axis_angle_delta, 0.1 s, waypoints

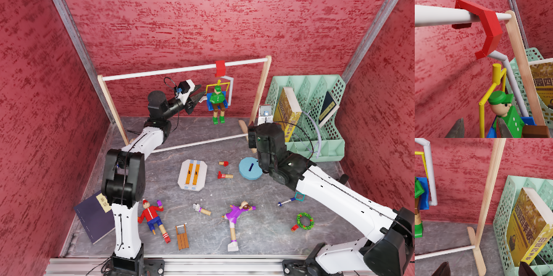R 390 -126 345, 97 -11 -23, -7 -98 17, 58. L 551 88 359, 55 -81 18, -73 -58 -36, 30. Camera -119 73 890, 63 -1 -77, 0 -100 2

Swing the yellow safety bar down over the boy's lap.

right position: 0.0 0.0 0.0; rotation: 0.88 0.23 0.42 0.7; gripper: 5.7
left position: 1.2 -1.7 0.0; rotation: -0.04 0.92 0.39 1.1; gripper: 3.0
